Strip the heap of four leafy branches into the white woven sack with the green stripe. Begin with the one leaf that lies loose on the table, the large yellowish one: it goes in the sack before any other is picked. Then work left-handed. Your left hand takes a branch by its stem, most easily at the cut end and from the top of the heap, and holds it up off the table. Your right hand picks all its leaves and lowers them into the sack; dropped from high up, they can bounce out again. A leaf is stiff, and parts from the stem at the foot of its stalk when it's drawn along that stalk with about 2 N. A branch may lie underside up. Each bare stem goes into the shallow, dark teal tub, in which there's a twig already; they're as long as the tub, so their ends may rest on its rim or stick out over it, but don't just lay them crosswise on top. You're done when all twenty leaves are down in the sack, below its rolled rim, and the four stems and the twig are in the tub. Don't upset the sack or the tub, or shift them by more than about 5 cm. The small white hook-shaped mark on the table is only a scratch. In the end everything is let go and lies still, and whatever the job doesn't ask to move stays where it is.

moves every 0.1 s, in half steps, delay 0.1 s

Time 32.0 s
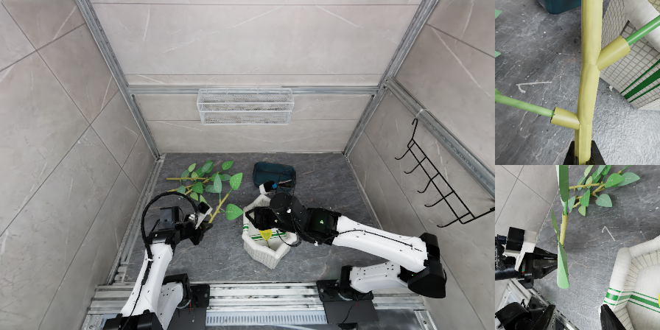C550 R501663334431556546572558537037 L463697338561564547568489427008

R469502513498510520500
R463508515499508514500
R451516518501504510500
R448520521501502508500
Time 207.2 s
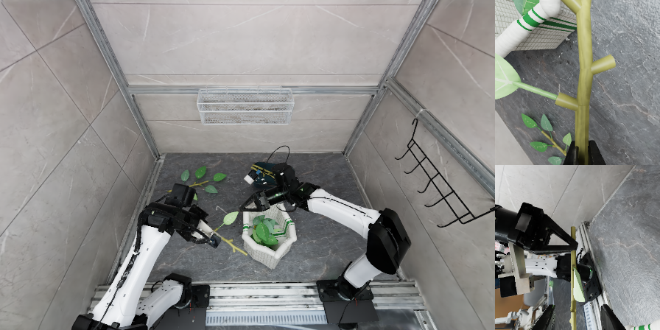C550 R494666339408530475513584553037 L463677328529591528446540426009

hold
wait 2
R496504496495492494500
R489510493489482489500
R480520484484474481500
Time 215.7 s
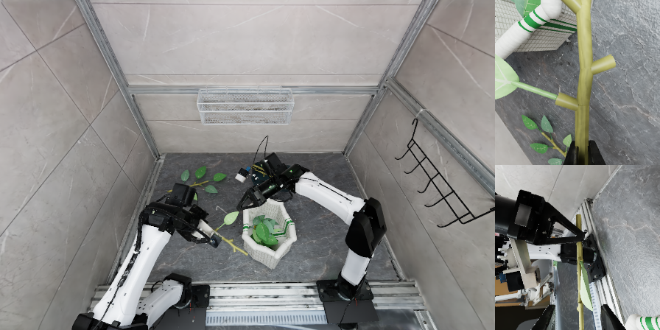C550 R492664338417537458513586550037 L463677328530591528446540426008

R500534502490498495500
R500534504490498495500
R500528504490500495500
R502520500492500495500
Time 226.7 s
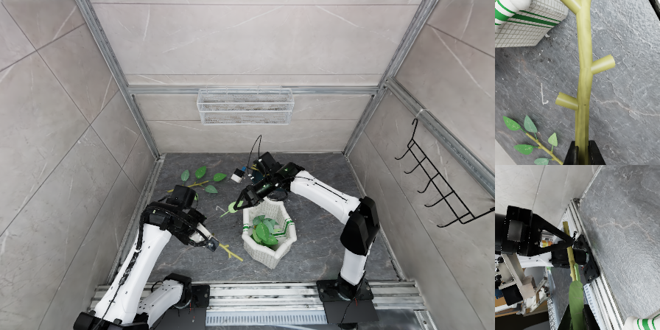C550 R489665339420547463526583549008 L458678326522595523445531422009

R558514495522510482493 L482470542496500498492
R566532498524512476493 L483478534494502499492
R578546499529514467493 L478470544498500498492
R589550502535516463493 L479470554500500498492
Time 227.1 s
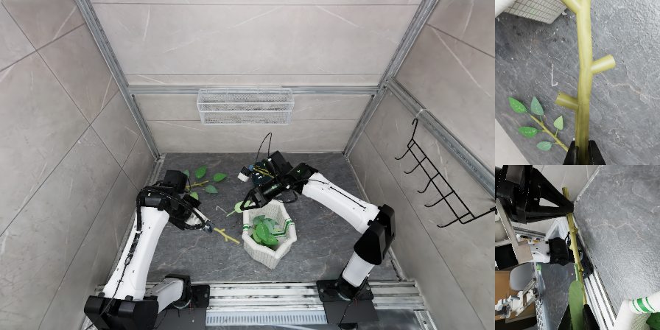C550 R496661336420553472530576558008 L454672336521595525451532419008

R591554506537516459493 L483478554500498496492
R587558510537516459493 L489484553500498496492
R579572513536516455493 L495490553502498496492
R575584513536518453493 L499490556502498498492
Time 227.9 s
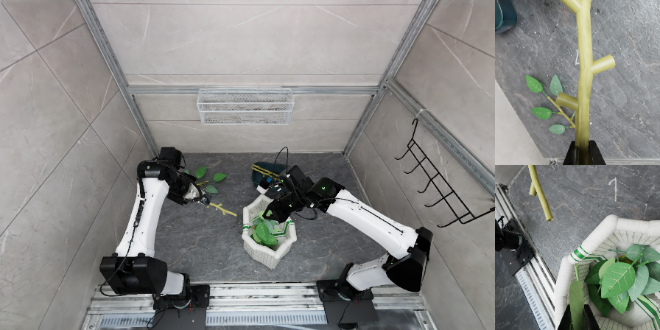C550 R517673333441581506557536574008 L450667357521593529459536416009

R527596534540514456493 L523506578508490499492
R523598536542516456493 L527508584510488499492
R519600534544516456492 L534512589510488501492
R519602536542516456493 L536516591512486501492
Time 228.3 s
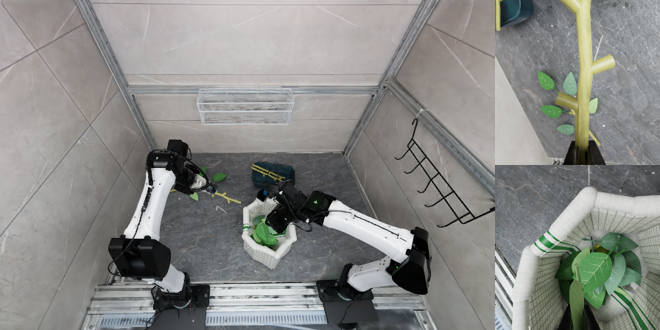C550 R519686333457588521562512577008 L454668369521592533464539415009

R517584539535516465493 L528514572510488503492
R517570539530516471493 L528512566510488503492
R519558534524516476493 L528510564510490503492
R516544527518514480493 L536512567512490503492
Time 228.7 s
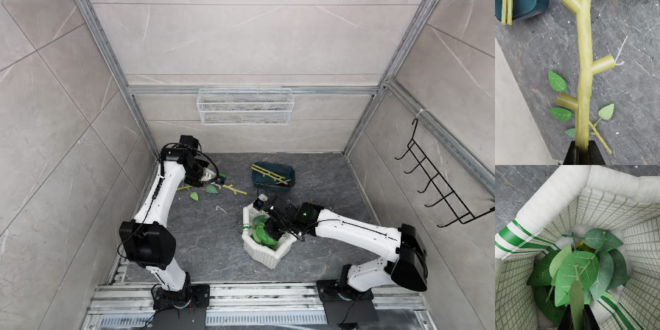C550 R519693335467589533564496576008 L458671377520591536467540415009

R514538521513512483493 L540518569510490503492
R516532519507510485531 L542520567510490503492
R517530515505508486531 L542516569512490503492
R519506510505506492522 L542518565512490503492
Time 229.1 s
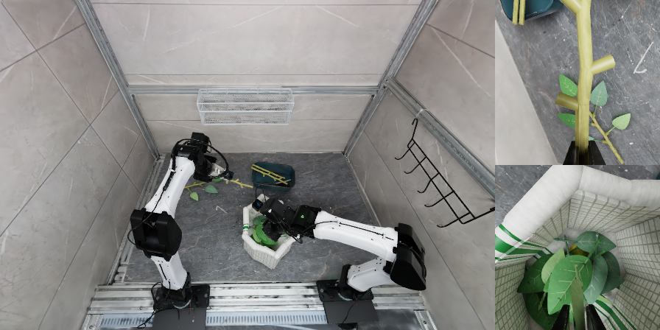C550 R519694336470588537566491575026 L465674386519591538470542415009

R522482504504506496500 L544518562512492503492
R532456497504504502500 L543518558512492503492
R537432491505504508500 L543516556512492503492
R541424486503502510500 L543516552512492503492
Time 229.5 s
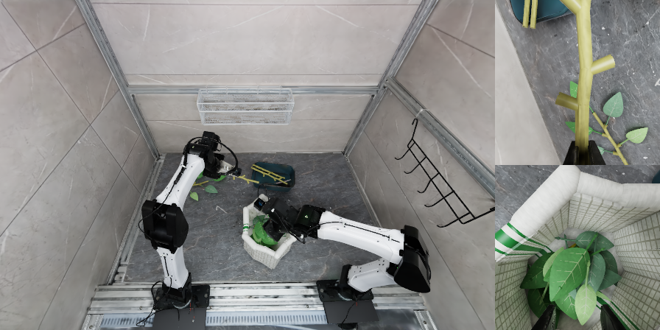C550 R521689335467586538566492575037 L472678393517590541472544415008

R533454491 L530508542510494503492
R536464493500502500500 L532510539510494503492
R539464491498502500500 L534512541510496503492
R539466492 L534512539510496503492
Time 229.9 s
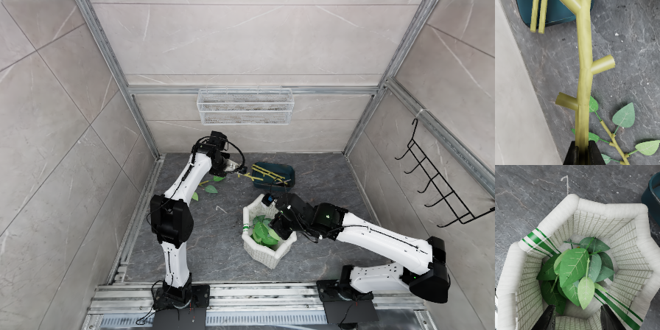C550 R524677332458582539565497576037 L477680398516589543474546415009

R538456493500504504500 L544520542510496503492
R536460493500502504500 L548522544510496503492
R528484498 L561528551512496503492
R518498504499504494500 L569534554514496503492
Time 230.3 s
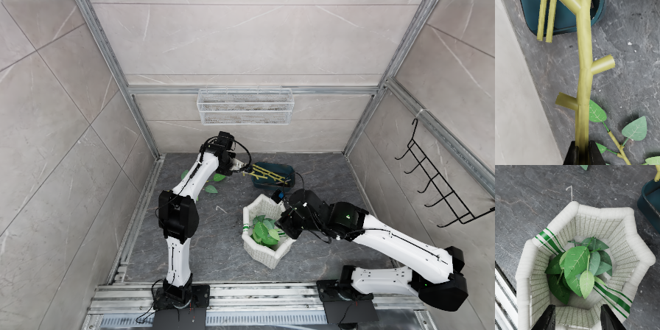C550 R528667329451578539565503576037 L484685403516588545474547416008

R511512509501504490500 L569536552514496505492
R509518513501504488500 L571538550514498505492
R507518513501504490500 L571536550514498505492
R505516514501504490500 L570536548514498503492
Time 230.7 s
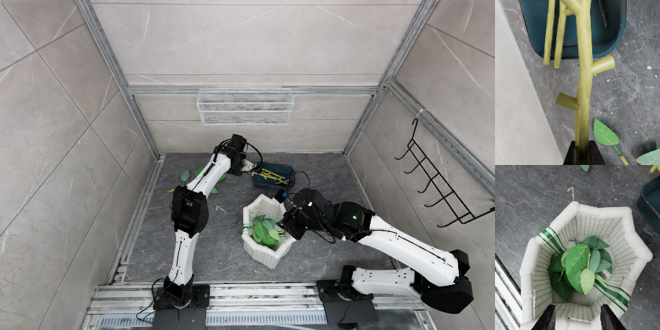C550 R529666328451579538564503576037 L495692409515587547473549417008

R505514514501504492500 L570542544514500505492
R505512514501504492500 L565544536512502505492
R505506510504504496500 L549534530512502505492
R505502506 L542530526512504503492
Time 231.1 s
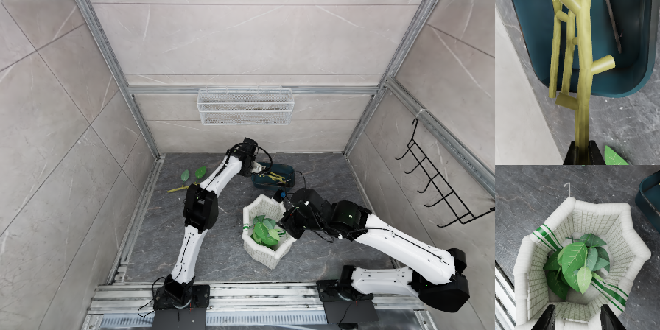C550 R530668330455580539566501575037 L505700413514587548470550419009

L535524527512504503492
L535522527512506503492
L532524525510508505492
L528522520510508505492
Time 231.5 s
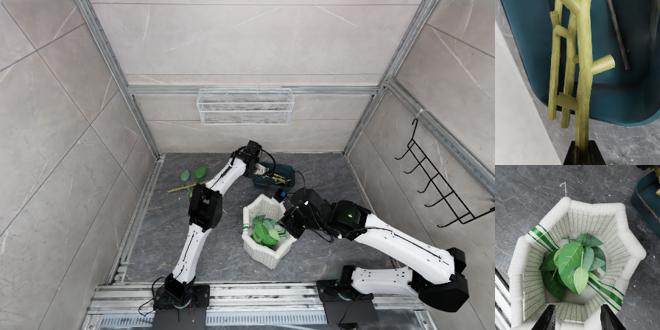C550 R530668330456580540566500575037 L508704415515586549469551420009

L524518518508510505492
L522514516510510505492
L522514516508508505492
L519518514508510505492
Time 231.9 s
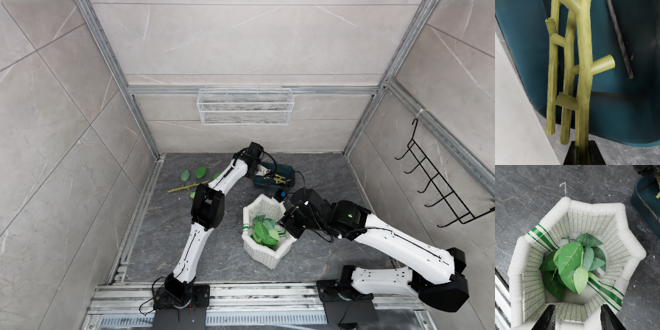C550 R530668330456580540566500575037 L510707416515586549466551421008

L519520512508510505492
L517516511507510505492
L517514509506508503492
L515514507504506504492
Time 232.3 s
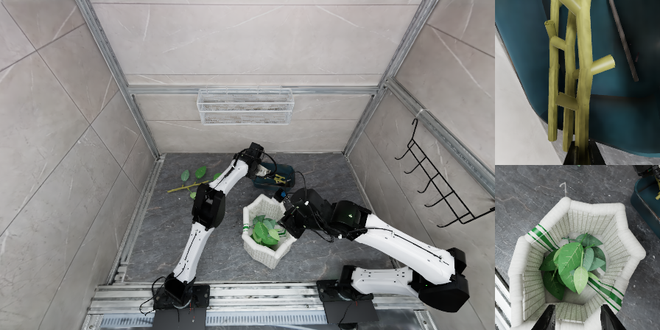C550 R530668330456580540566500575037 L510708417516585550464552422008

L514510505506506503518
L515506507506506503518
L515506507506506503515
L512508503504504504500
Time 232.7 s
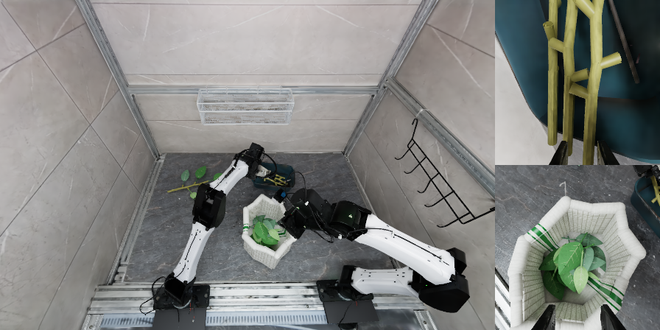C550 R530668330456580540566500575037 L511708417516585550463552423025

L508508503
L502504504
L496500504
L494496503
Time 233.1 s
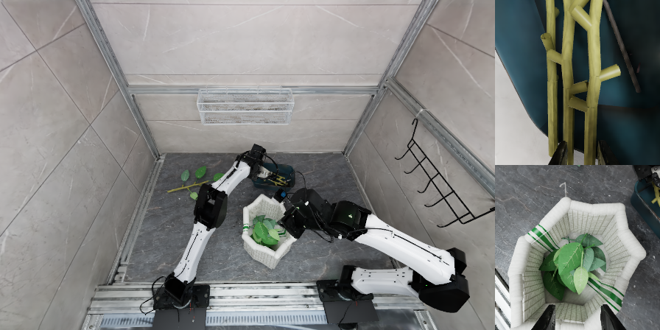C550 R530668330455580540566500575037 L513710417516585551461553425025

L496496502
L496496500
L498498500
hold
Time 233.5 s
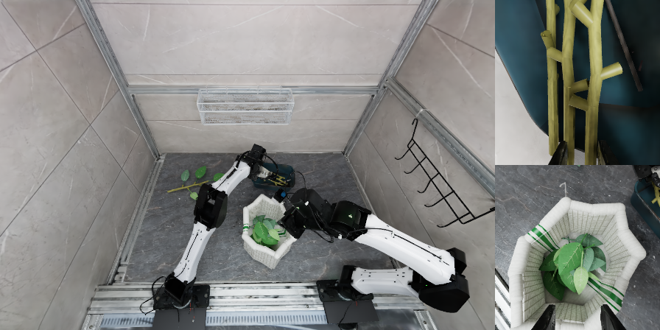C550 R530668330455580540566500575037 L513710418515585551461553425025

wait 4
L481476486493492495500
L461452471485482489500
L443446467481478488508
L429438466481478486508
L419440473483478485505
L419456473481480488500
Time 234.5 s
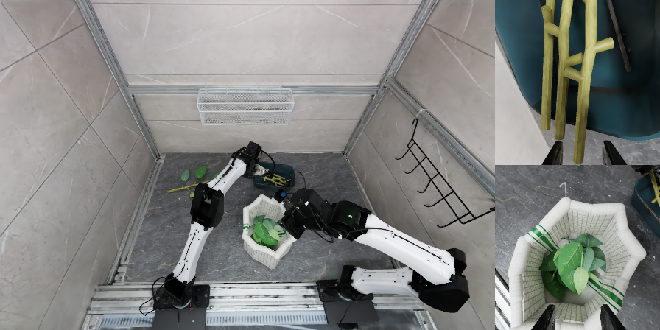C550 R530668330455580540566500575037 L505706416514587547469549419033

L423474471479482488500
L429486468477486490500
L429488466479486490500
L431482470481486490500
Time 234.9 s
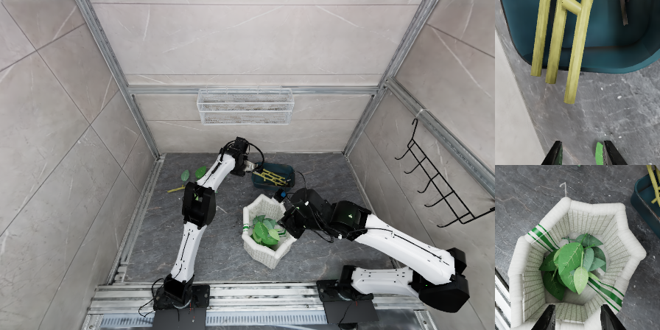C550 R530668330455580540566500575037 L491704416512590541480543412033

L431478468483488487500
L431476472483488487500
L431480468483488487500
L433484470483488489500
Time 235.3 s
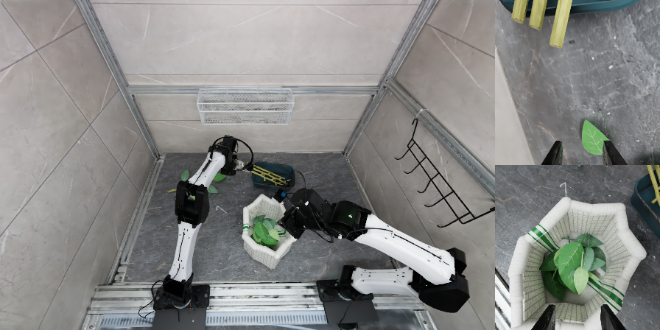C550 R530668330455580540566500575037 L479704416512592537488538408033

L435486466483490489500
L437486465483490489500
L437486463483492489500
L437486463483492489500
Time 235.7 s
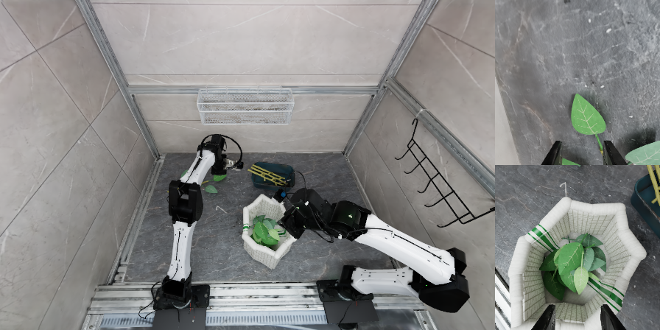C550 R530668330455580540566500575037 L467705415512594532496533406033

L436486461483492489500
L438486461483494489500
L438488461485494489500
L440488461485494489500
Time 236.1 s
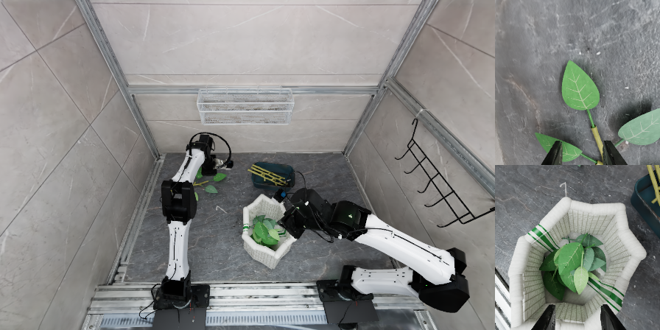C550 R530668330455580540566500575037 L455706414512595528504527404033

L440488461485494489500
L442490459485494489500
L442492459485494489500
L444494459485494489500
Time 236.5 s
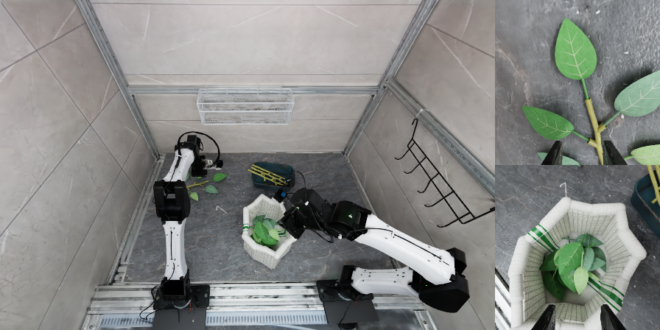C550 R530668330455580540566500575037 L443707412512596524510523403033

L446496459485494487500
L446498461485494487500
L446500461485494487500
L446504463485494487500
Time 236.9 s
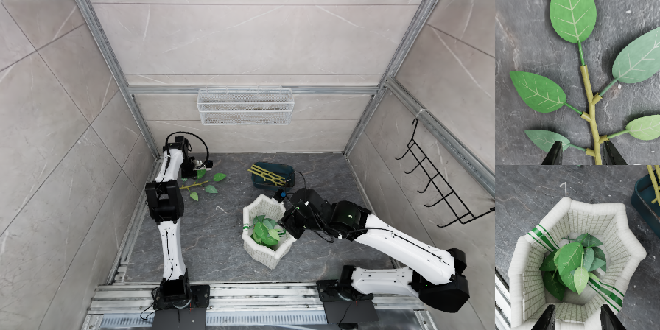C550 R530668330455580540566500575037 L431707409513597522517520403033

L448512462485494485500
L450520460483494485500
L450526460482494483500
L452528460482494483500
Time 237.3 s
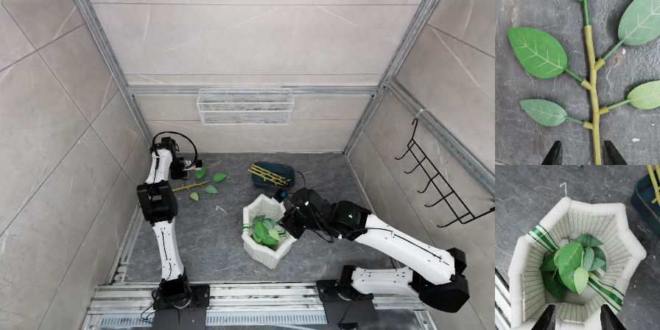C550 R530668330455580540566500575037 L420707407514597520523517404033

L475520466485498485500
L481518466487498485500
L485516467487498485500
L487516469489498485500
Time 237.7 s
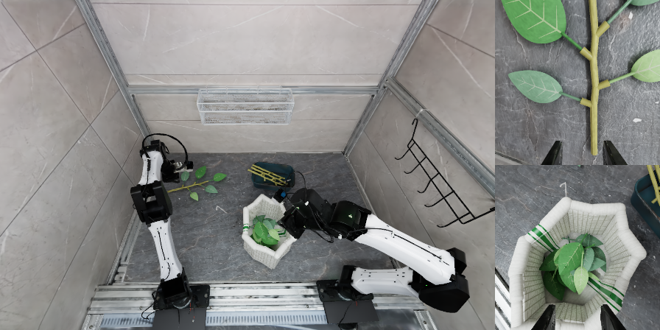C550 R530668330455580540566500575037 L412709404515597519528514405033

L489518471487498485500
L487518469487498487500
L494516472489500487500
L500516472489500487500
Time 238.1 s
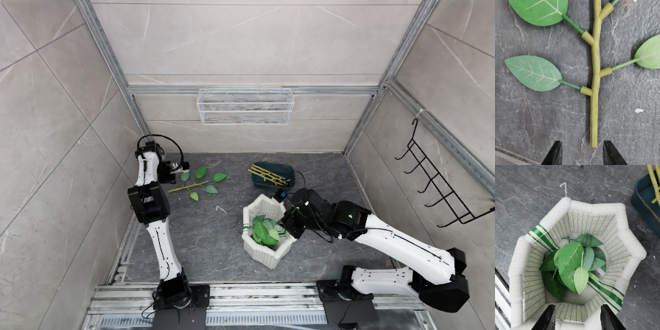C550 R530668330455580540566500575037 L407710403515597519530513406033

L502514474489500485500
L506514473489500485500
L508514475489500487500
L510514473489500487500
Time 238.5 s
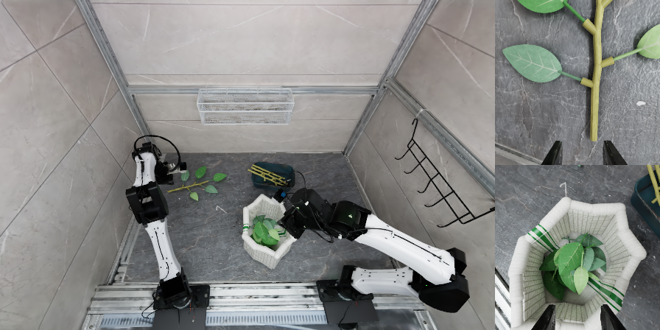C550 R530668330455580540566500575037 L404710403516597518532513406033

L510514475489500487500
L508514473489500487500
L510514475489502487500
L514514477489502487500
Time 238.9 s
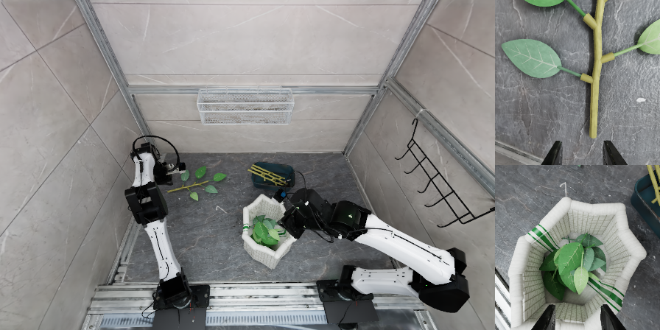C550 R530668330455580540566500575037 L403710402516597518532512406033

L518512478491502487500
L518512478491502487500
L518510478491502487500
L516512478491502489500
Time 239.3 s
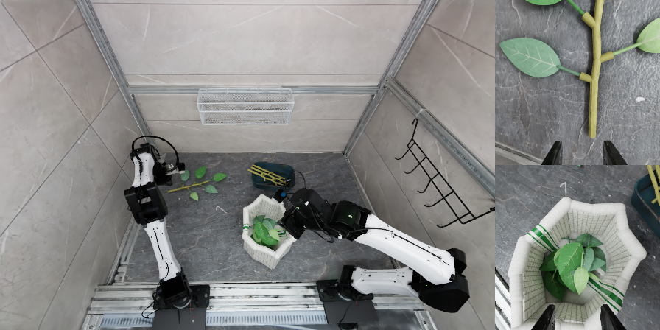C550 R530668330455580540566500575037 L404710402517597518532511406033

L511512483491502491500
L507510487493500495500
L503508492
L502502498
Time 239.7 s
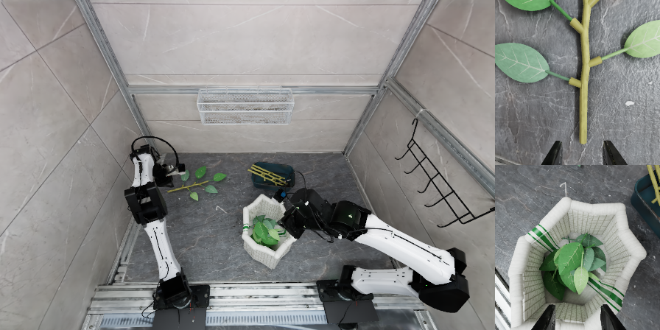C550 R530668330455580540566500575037 L405712400521597515532507405033

hold
hold
hold
L500496502
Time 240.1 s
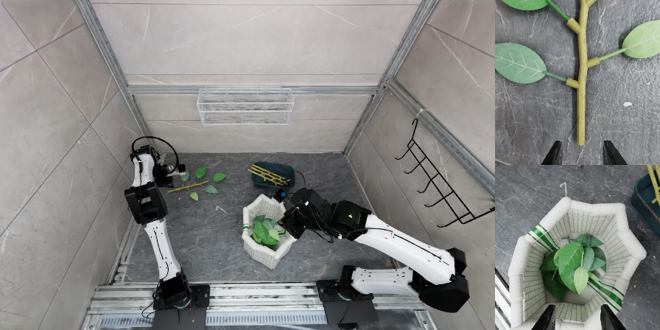C550 R530668330455580540566500575037 L405712399522597514532506405033

L498496502
L498496502
L498516502500502502500
L496536502498504502500
L496554502
L495564508
L493566511
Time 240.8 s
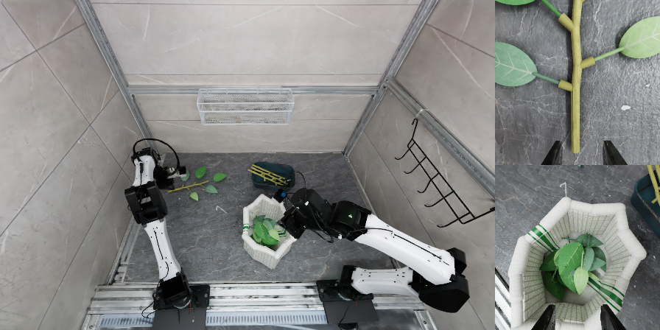C550 R530668330455580540566500575037 L406716398523597512532504405033

L493562513
L491546517502504504500
L491536515502504504500
L493522513
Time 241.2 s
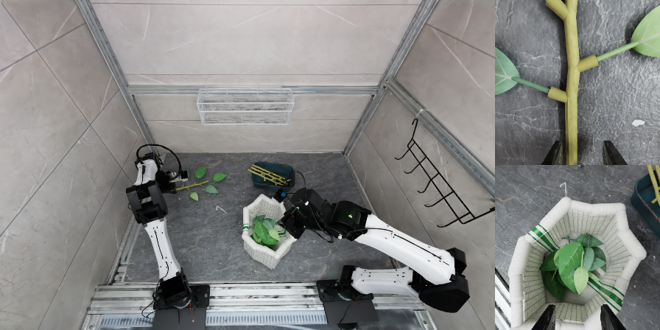C550 R530668330455580540566500575037 L406725398523597510531503405033

L493512513504502504500
L493504511504502504500
L495504508
L495504507
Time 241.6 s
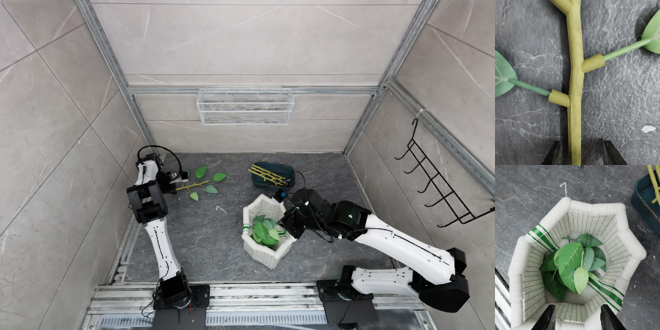C550 R530668330455580540566500575037 L405726399523597511531503405033

L496504504
L496504504
L496504502
L498504500500502502466
